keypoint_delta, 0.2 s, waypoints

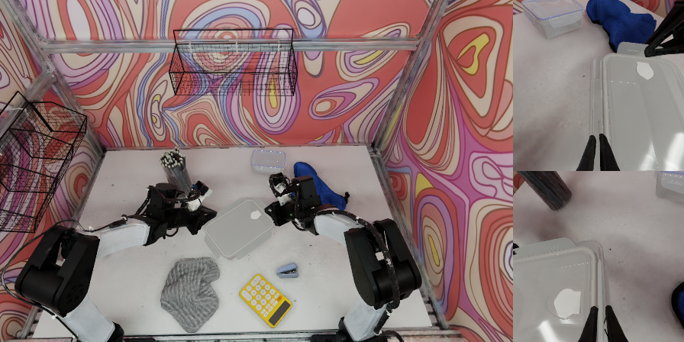R 33 813 503, -63 64 44, 75 35 56, 5. L -147 805 484, 72 54 43, 60 -18 -78, 3. Camera 905, -1 77 63, 100 1 0

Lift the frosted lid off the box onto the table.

R496463502500497502492493498 L494467495493501512497499504
